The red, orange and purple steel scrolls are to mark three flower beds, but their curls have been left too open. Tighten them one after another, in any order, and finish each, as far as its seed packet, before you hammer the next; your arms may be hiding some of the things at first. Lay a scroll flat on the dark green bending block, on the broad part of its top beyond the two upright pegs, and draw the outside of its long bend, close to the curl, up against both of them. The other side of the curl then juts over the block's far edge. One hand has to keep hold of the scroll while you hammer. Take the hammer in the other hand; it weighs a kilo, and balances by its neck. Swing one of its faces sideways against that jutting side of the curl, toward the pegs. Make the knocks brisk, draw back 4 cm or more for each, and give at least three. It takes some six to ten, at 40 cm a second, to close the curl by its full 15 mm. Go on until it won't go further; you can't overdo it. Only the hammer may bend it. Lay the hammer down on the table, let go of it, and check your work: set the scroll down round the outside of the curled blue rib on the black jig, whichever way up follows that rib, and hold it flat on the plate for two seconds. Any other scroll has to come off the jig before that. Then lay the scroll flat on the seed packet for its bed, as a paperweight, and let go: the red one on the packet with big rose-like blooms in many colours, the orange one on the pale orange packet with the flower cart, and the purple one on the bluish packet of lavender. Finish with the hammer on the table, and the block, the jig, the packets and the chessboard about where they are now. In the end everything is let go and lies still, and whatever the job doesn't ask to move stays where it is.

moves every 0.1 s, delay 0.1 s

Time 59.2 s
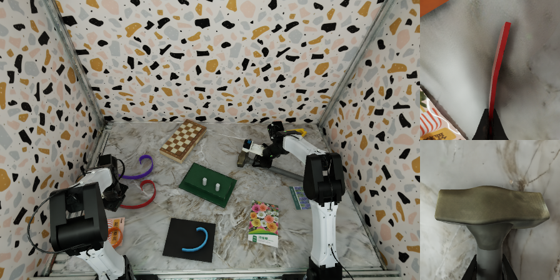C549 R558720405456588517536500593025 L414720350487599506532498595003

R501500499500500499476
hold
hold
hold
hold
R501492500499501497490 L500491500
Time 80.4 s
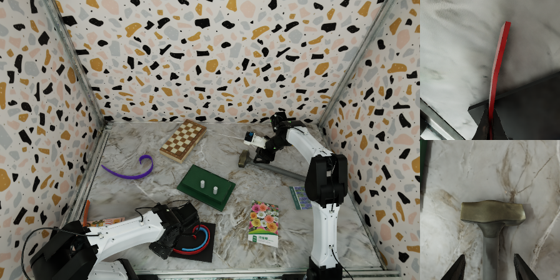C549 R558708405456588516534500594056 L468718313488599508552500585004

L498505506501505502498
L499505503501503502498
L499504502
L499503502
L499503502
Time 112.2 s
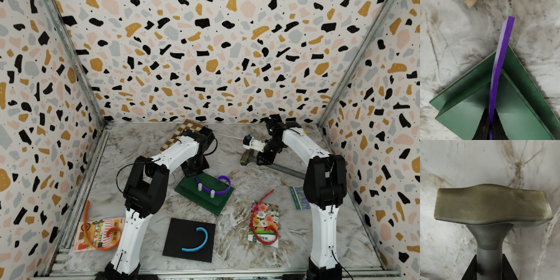C549 R561710399474596514547500588025 L490711380496600508592500540004

L503500504503499499498
L503500504502499499498
L503500504503499499498
R500498504500497500490 L506493510502499499498
R499497507500492500490 L509486515501500499498
R497494512500486500490 L511473517
R496492517501480500490 L512460520503500498498
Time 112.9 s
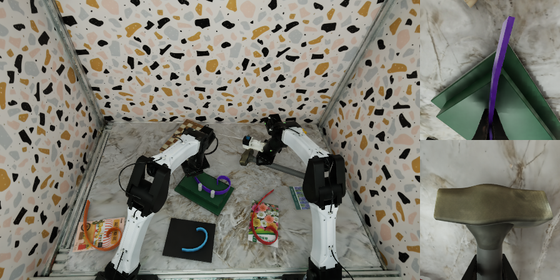C549 R561710400474596513544500590025 L490711380494600504592504539004

R496491516500479500490 L513446521508499495498
R496492510499480501490 L514433522513499492498
R497501500498485505490 L513420517520497486498
R498511492497490509490 L512413513525496482498
R499520489497494514490 L506419493525491481498
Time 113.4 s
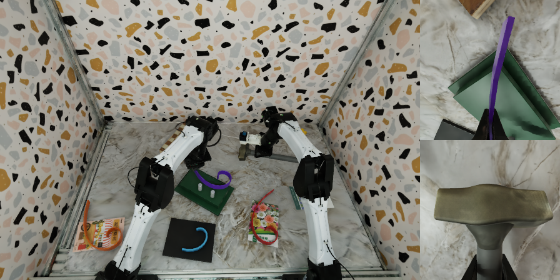C549 R559709408472595512526496597025 L490701381489599501592509537004

R500522492500496517490 L503419479528487479498
R500511500504498517490 L501432467527482479498
R497498506508498515490 L503446466525478480498
R496498504506498510490 L504461468523475481498
R495501503504498509490 L504471468520474482498
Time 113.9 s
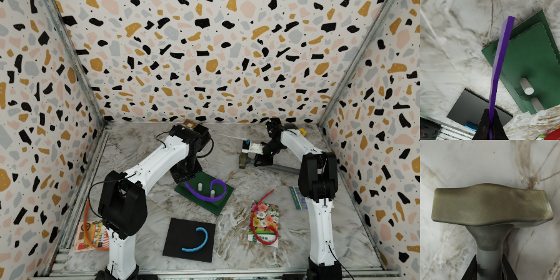C549 R559720405461592509523501597025 L480688355490599506586505550004

R495501503502498508490 L503477466518473483498
R495500503502498508490 L503477465517472483498
R495500503502498508532 L503480463516471484498
R495500503501498508532 L502485461514470485498
R496501502501498507527 L501491457511470486498
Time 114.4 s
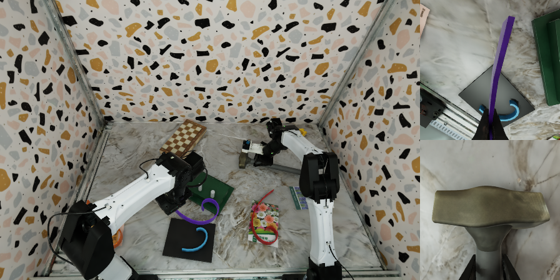C549 R558719407458590512523498597042 L473689332486599506574506567004

R503508493496499502500 L500496455508469487498
R507505489494500499500 L503504462507471487498
R507498488493500498500 L507512468506473487498
R505486489494500498500 L514519485507478485498
R503475491495500498500 L521522499508483484498
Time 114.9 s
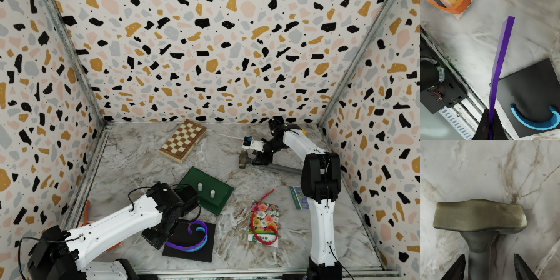C549 R557716409452587514522496598056 L464696310478597499555513582004

R503475492496500498500 L529518512511487481498
R504479490495500498500 L535513519512490479498
R504490488494500497500 L537504521512492479498
R505499488494501497500 L536497521512493479498
R505504488494501497500 L534493520511494480498
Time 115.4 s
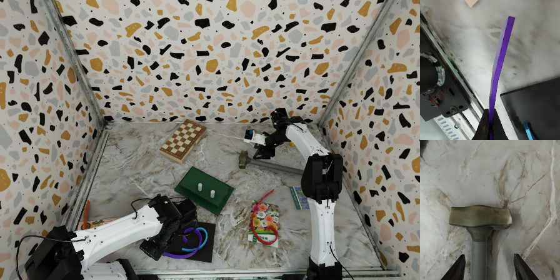C549 R557706409452586515521495598056 L461705306476597497548515586004

R504505490494501497500 L532492518510494481498
R504505490495501497500 L531492517510494482498
R504506491495501497500 L531492517510495482498
R504505493496501498500 L529492517510495484498
R504505495497501498500 L524492516508497487498
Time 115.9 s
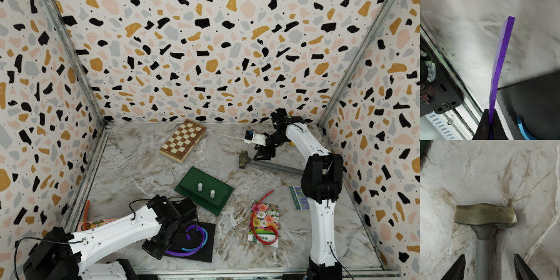C549 R557707407452587512521498598056 L465705308484599500546507589004

R503504497498500498500 L519494513506498490498
R503504499 L514496510505499493498
R502503500 L508498506503500496498
R501502501 L504499504
R501502501 L501499502
